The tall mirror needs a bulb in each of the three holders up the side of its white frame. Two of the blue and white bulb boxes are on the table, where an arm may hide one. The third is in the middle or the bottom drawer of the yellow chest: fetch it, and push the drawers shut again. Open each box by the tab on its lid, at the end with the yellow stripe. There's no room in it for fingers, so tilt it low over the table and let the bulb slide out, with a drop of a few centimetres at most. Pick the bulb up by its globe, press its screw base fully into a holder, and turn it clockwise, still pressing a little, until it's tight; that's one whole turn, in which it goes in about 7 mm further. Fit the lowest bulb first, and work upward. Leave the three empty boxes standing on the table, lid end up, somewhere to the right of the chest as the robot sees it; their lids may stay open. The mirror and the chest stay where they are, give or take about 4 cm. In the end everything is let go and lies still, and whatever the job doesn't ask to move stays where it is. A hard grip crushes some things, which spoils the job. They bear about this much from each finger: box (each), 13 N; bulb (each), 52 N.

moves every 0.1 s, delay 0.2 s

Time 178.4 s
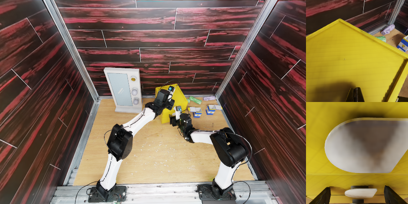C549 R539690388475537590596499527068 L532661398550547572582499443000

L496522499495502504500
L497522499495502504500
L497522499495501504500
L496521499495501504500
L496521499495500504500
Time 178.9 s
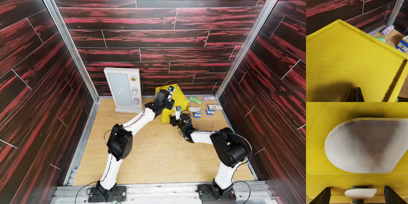C549 R539690388475537590596499527068 L532661398551547572582499442000

L497520499495500505500
L496520499496500505500
L496520499496500505500
L496520499496500505500
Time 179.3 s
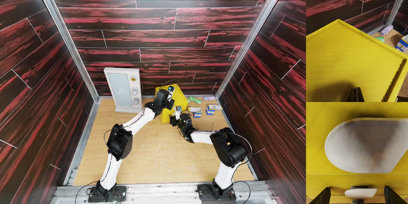C549 R539690388475537590596499527068 L532661398552547571581498442000

L497519499496499504500
L497518499496499504500
L497518499496499504500
L497518499496500503500
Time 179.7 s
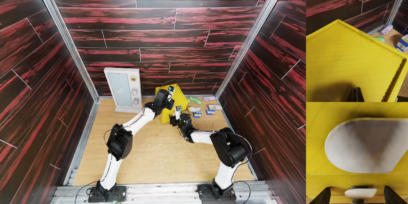C549 R539690388475537590596499527068 L532661398552547571581499441000

L497518499496500504500
L498517499496500504500
L497518499496499504500
L497518499496499503500
L497517499496499503500
L497518499496499503500
L497518499496499503500
R500500500500499500461 L497518499496499503500
R500500500500499500461 L497518499496499503500
R500500499499499500479 L497518499496499503500
R499500499499499500493 L498518498496499503500
R499500499500499500493 L498518498496499503500
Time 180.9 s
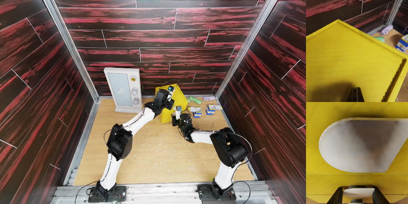C549 R539690388476537590596499527037 L532661398552547571581499441000

R499500499499499500493 L498518498496499503500
R500500494 L498518498496499503500
R501500490 L498518498496499503500
R503501484 L498518499496499503500
R504501480 L498518498496499503500
R506501479 L498518498496499504500
R505501484 L498518499496499504500
R504501486 L498517499496499504500
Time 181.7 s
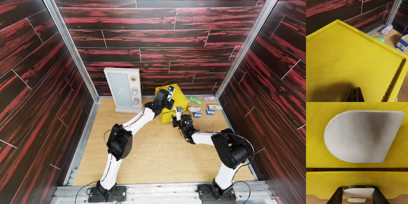C549 R540690385475537590596499527037 L532661398552547571581499441000

R504500486 L498517499496499504500
R505501485 L498517499496499503500
R505501484 L497517499496499503500
R504500485 L497517498496499504500
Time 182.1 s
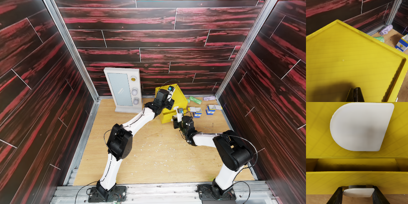C549 R541690382475537589596499528037 L532661398552547571581499441000

R504500487 L498518498496499504500
R503500490 L497518499496499504500
R502500492 L497517499496499504500
R502500493 L498517498496499504500
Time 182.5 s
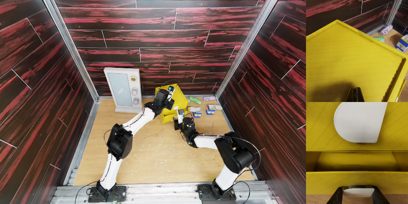C549 R541690380475537589596499528037 L532661398552547571581499441000

R502500493 L497517498496499504500
R501500494 L497517498496499504500
R500500496 L497517498496499504500
L497517498496499504500
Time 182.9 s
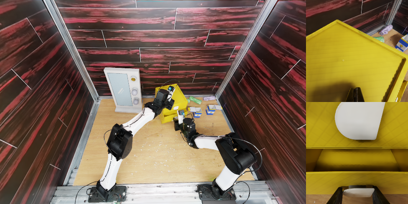C549 R542690379475537589596499528037 L532661398552547571581499441000

L497517498496499504500
L497517498496499504500
L497517498496499504500
L497517498496499504500
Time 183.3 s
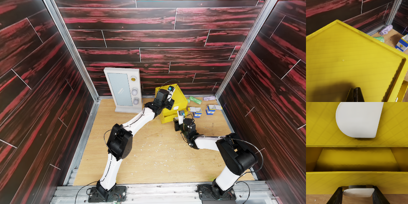C549 R542690378475538589596499528037 L532661398552547571581499441000

L498517498496499503500
L498517498496499503500
L498517498496499503500
R502500494 L498517498496499503500
R503501488 L498517498496499503500
R506501479 L498517498496499503500
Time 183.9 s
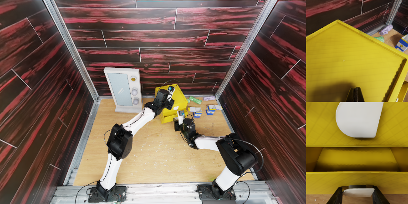C549 R542690377475538589596499527037 L532661398552547571581499441000

R507501475 L498517498496499503500
R508501472 L498517498496499503500
R508500472 L498517498496499503500
R508500472 L498517498496499504500
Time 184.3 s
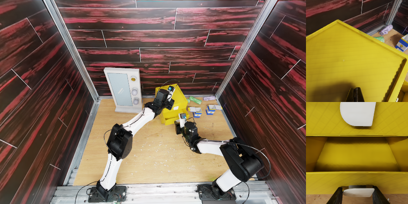C549 R544690370475538589596499527037 L532661398552547571581499441000

R508500472 L498517498496499504500
R507500474 L498517498496499503500
R507500478 L498517498496499503500
R505500482 L498517498496499503500
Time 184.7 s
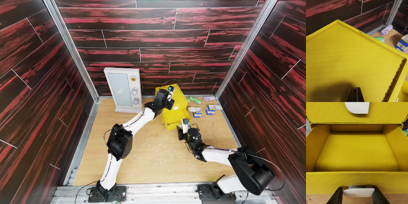C549 R547690359475538589596499527037 L532661398552547571581499441000

R503500490 L498517498496499503500
R502500492 L498517498496499503500
R502500493 L498517498496499503500
R502500492 L498517498496499504500
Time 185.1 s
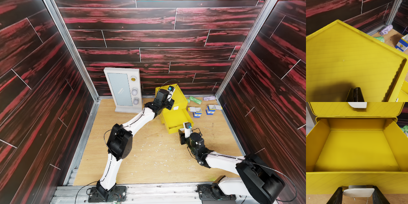C549 R548690355475538589596499527037 L532661398552547571581499441000

R502500492 L498517498496499503500
R502500493 L498517498496499503500
R502500493 L498517498496499503500
R502500494 L498517498496499503500
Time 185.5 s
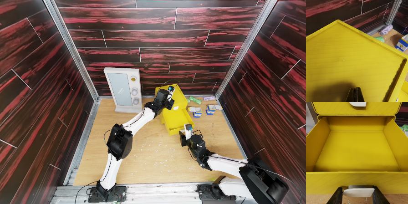C549 R549690352475538589596499527037 L532661398552547571581499441000

R501500497 L498517498496499503500
L498517498496499503500
L498517498496499504500
L498517498496499504500
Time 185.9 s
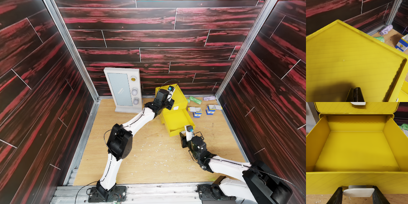C549 R550690350475538589596499527037 L532661398552547571581499441000

L498517498496499503500
L497517498496499503500
L498517498496499504500
L498517498496499503500
L498517498496499503500
L498517498496499504500
L497517498496499503500
L498517498496499503500
L498517498496499504500
L498517498496499503500
L498517498496499503500
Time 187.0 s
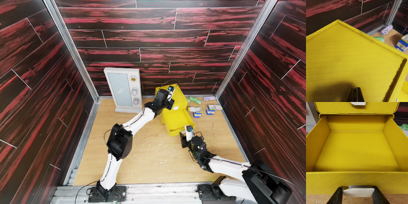C549 R550690350475537589596499527037 L532661398552547571581499441000

L498517498496499503500
R498501507 L498517498496499504500
R497503514 L498517498496499504500
R493502524 L498517498496499503500
R490502531 L498517498496499503500
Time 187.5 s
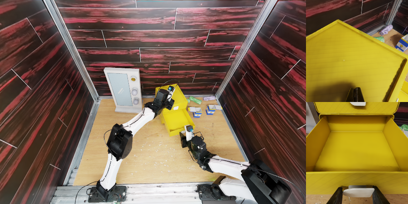C549 R549690353475536590596499527037 L532661398552547571581499441000

R490502533 L498517498496499503500
R490502533 L498517498496499503500
R490502531 L498517498496499503500
R490502530 L498517498496499503500
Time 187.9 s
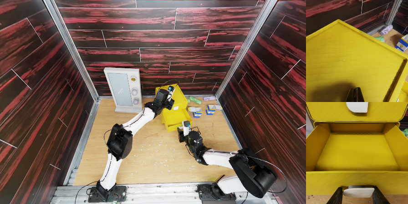C549 R546690363475535590596499527037 L532661398552547571581499441000

R491502529 L498517498496499503500
R491503529 L498517498496499503500
R491503528 L498517498496499503500
R491503528 L498517498496499504500
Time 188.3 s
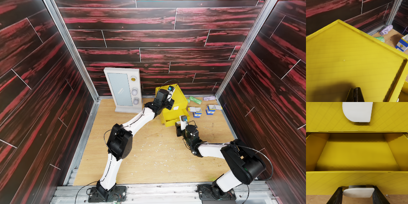C549 R544690371475535590596499527037 L532661399552547571581499441000

R491503526 L498517498496499504500
R491503525 L498517498496499504500
R493503517 L498517498496499503500
R494503516 L498517498496499503500
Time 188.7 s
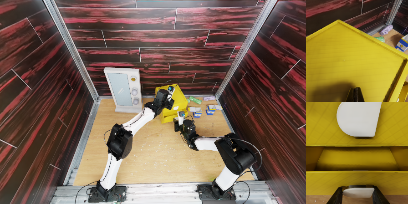C549 R541690380475535590596499527037 L532661399552547571581499441000

R495503515 L498517498496499504500
R495503516 L498517498496499504500
R496503512 L498517498496499504500
R497504509 L498517498496499504500
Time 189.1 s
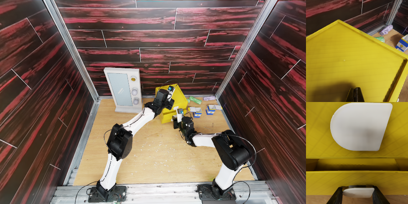C549 R540690384475535590596499527037 L532661399552547571581499441000

R497503509 L498517498496499503500
R496504511 L498517498496499503500
R495504512 L498517498496499504500
R495503511 L498517498496499504500
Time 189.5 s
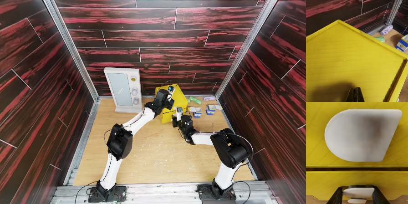C549 R539690387475535590596499527037 L532661399552547571581499441000

R496504508 L498517498496499503500
R498504506 L499517497496500503500
R498504505 L499518496495500503500
R498503505 L500517496495500503500
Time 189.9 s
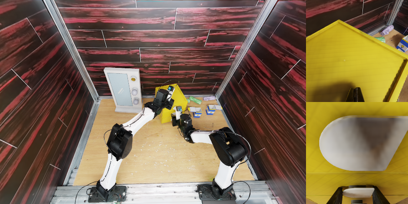C549 R539690388475535590596499527037 L531661399552547572581499442000

R498504504 L500517496495500503500
R498504505 L500517496495500503500
R498504503 L500517495495500503500
R499504502 L501517494495501503500
R500504500 L500517494495500503500
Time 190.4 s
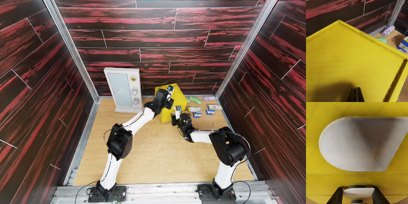C549 R538690389475536590596499527037 L530661400551546573582500443000

R501504499 L500517495495500503500
R501503499 L500517495495500503500
R501504499 L500517495495501503500
R501503499 L500517494495501503500
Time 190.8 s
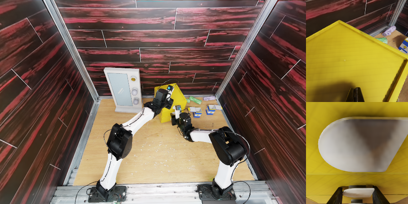C549 R538690390475536590596499528037 L530661400551546573582500443000

R501503499 L500517494495501503500
R501503499 L500517495495500503500
R501503499 L500517495495500503500
R501503499 L500517495495501503500
R501503499499500500532 L500517494495501503500
R501503499499501500532 L500517494495501503500
R501503499499501500521 L500517495495500503500
L500517494495501503500
R503497492 L500517494495501503500
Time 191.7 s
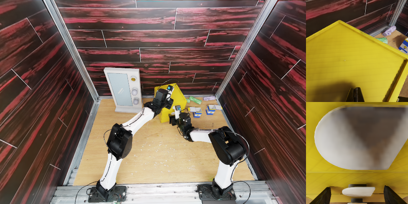C549 R538692390475538589596499528068 L530661400551546573582500443000

R505496485 L500517494495501503500
R507499475 L500517494495501503500
R510499468 L500517494495501503500
R506508477503501502500 L500517494495501503500
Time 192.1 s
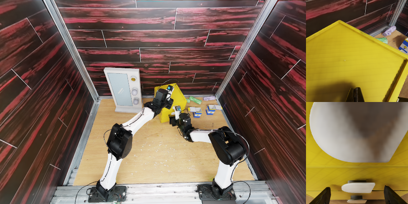C549 R540694385475541588596498528068 L530661400551546573582500443000

R501518489505501502500 L500517494495501503500
R500516497505501503500 L500517494495501503500
R500525497504501502500 L500517494495501503500
R501524495503501502500 L500517494495501503500
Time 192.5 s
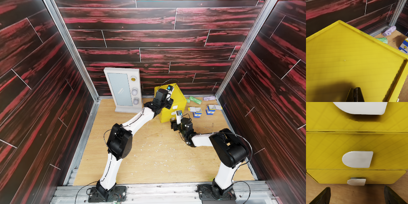C549 R540700382475540588596498528068 L530661400551546573582500443000

R500518496504501502500 L500517494495501503500
R499512502504501502500 L500517495495501503500
R497505508504501502500 L500517494495501503500
R496500512504501502500 L500517494495501503500
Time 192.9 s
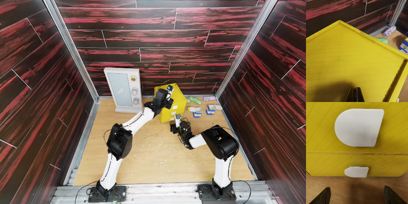C549 R540709382475541588596498528068 L530661400551546573582500443000

R495496514504501502500 L500517494495501503500
R497493513504501502500 L500517494495501503500
R497494510503501502500 L500517495495501503500
R498496509 L500517494495501503500
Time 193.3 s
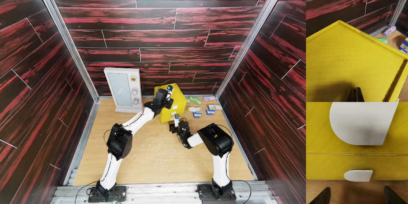C549 R539709385474539589596498528068 L530661400551546573582500443000

R498498508 L500517494495501503500
R498500508 L500517494495501503500
R500501505 L500517494495501503500
R502503502 L500517495495501503500
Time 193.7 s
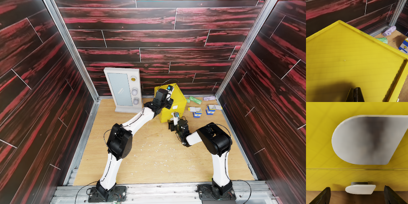C549 R537708389474536589596499528068 L530661400551546573582500443000

R503503500 L500517495495501503500
R503503500 L500517494495501503500
R503502500 L500517494495501503500
R503503500 L500517494495501503500
R503502500 L500517495495501503500
R502502499 L500517494495501503500
L500517494495501503500
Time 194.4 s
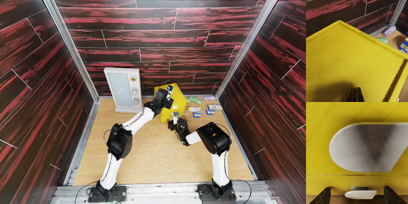C549 R537708389474537589596499528068 L530661400551546573582500443000

L500517494495501503500
L500517495495501503500
L500517494495501503500
L500517494495501503500
L500517494495501503500
R500501499500500500461 L500517494495501503500
R500501499500500500461 L500517495495501503500
R500501499500500500479 L500517495495501503500
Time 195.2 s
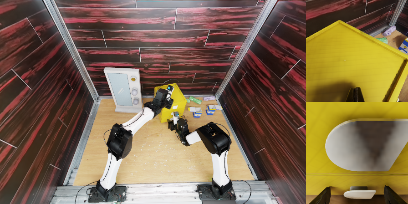C549 R537708389474537589596499528051 L530661400551546573582500443000

R500501499500500500493 L500517494495501503500
R500501499500500500493 L500517494495501503500
R500501499500500500493 L500517494495501503500
R502501492 L500517494495501503500
R504501486 L500517494495501503500
R507501476499500500490 L500517495495501503500
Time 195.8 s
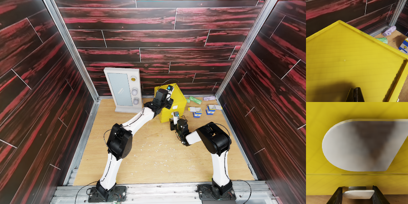C549 R538708389475536590596499527037 L530661400551546573582500443000

R510501468497500499490 L500517494495501503500
R512502464495501498490 L500517494495501503500
R512502464493501498490 L500517495495501503500
R512502464492501497490 L500517494495501503500
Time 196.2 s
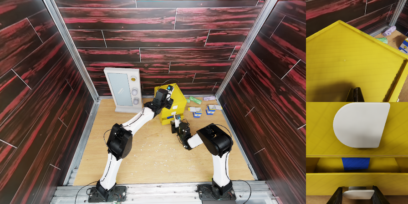C549 R540708381474536590596500528037 L530661400551546573582500443000

R512502464492501497504 L500517495495501503500
R512502463492501496500 L500517494495501503500
R512502464492501496490 L500517494495501503500
R511502466492501496490 L500517495495501503500
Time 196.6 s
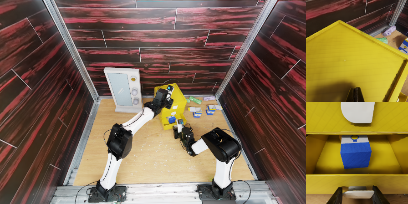C549 R543708370474541587596500528037 L530661400551546573582500443000

R510502470493501497490 L500517494495501503500
R508502475494501497490 L500517494495501503500
R506501483495501497490 L500517494495501503500
R505501486496501497490 L500517495495501503500
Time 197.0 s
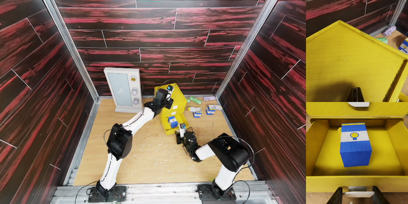C549 R546709360475547585596500528037 L530661400551546573582500443000

R505501486496501497504 L500517494495501503500
R505501485496501497500 L500517494495501503500
R505501486496501497490 L500517494495501503500
R505501487497501497490 L500517494495501503500
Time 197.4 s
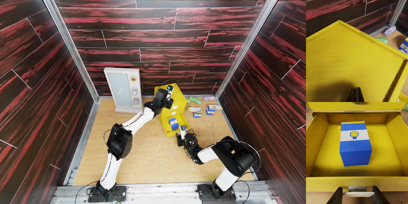C549 R547709357476549584596500528037 L530661400551546573582500443000

R504501488497500498490 L500517495495501503500
R504501487497500498490 L500517494495501503500
R504501490497500498504 L500517494495501503500
R503501493498500498500 L500517495495501503500
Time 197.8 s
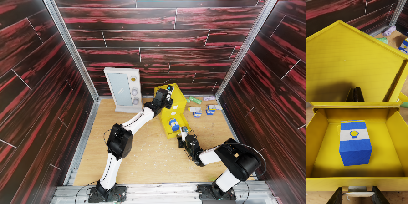C549 R548709354476550583596500528037 L530661400551546573582500443000

R502501495498501498490 L500517495495500503500
R502501496 L500517494495501503500
R502501496 L500517495495501503500
R502501496498501498504 L500517495495501503500
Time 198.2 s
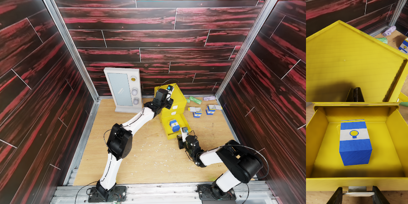C549 R548709353476551583596500528037 L530661400551546573582500443000

R502501496 L500517495495500503500
R501501497499500498490 L500517495495501503500
L500517495495501503500
L500517494495501503500
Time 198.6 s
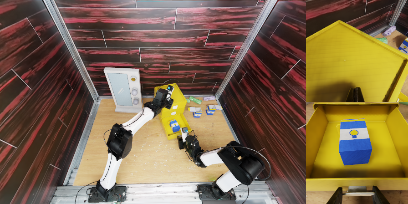C549 R548709352477552582596500527037 L530661400551546573582500443000

L500517495495500503500
L500517495495501503500
R501500500500500499504 L500517494495501503500
R502501497498500498500 L500517494495501503500
R503501493495500498490 L500517495495500503500
R504501491495500498490 L500517495495500503500
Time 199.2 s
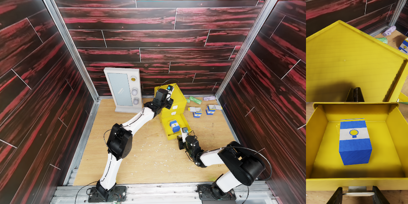C549 R549709352477553582596500527037 L530661400551546573582500443000

R504501490496500498490 L500517495495501503500
R504501491497500498490 L500517494495501503500
R503501491 L500517494495501503500
R503501492 L500517495495500503500
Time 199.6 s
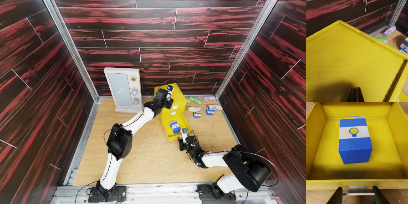C549 R549709348478557579596500527037 L530661400551546573582500443000

R503501495 L500517495495500503500
R502501497 L500517495495501503500
R502501498499500499504 L500517495495501503500
R502501498 L500517495495501503500
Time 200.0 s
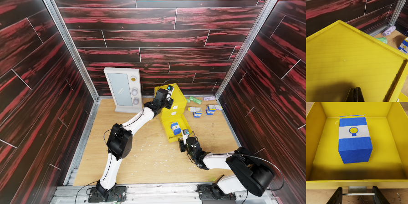C549 R550709347478557579596500527037 L530661400551546572582499443000

R501501499499500499490 L500517495495500503500
L500517495495500503500
L499517495495500504500
L499517496495500504500
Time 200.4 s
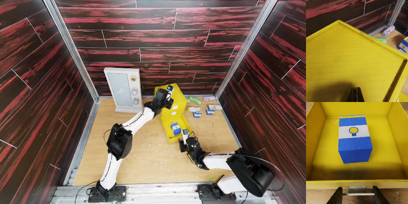C549 R550709347478557579596500527037 L531661400551547572582499442000

L499517496495500504500
L499517496496500503500
R501501500500500499504 L499517496496500503500
R501501500500500499490 L499517496496500503500
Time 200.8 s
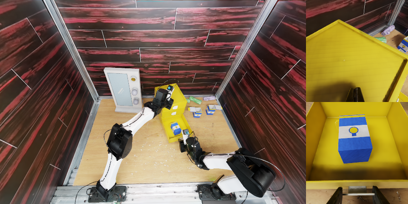C549 R550709347478558579596500527037 L531661400551547572582499442000

R501501500500500499493 L499517496496500503500
R501501500500500499493 L499517496496500503500
R501501500500500499536 L499517496496500503500
R501501500500500500536 L499517496496500503500
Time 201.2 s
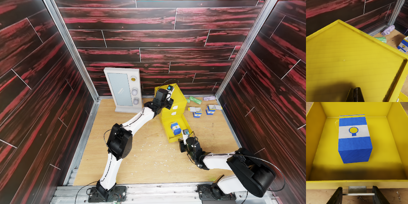C549 R550709347479558578596499527043 L531661400551547572582499442000

R499498501501500501523 L499517496496500503500
R495493504502500504500 L499517496496500503500
R496491499503500504500 L499517496496500503500
R498490494503500504500 L499517496496500503500
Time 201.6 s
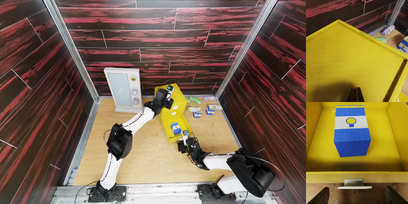C549 R552711345481561577596496527071 L531661400551547572582499442000

R501488485502500504500 L499517496496500503500
R504489479501500503500 L499517496496500503500
R503484481499500501500 L498509495496500503500
R501480485497500499500 L498501494496500503500
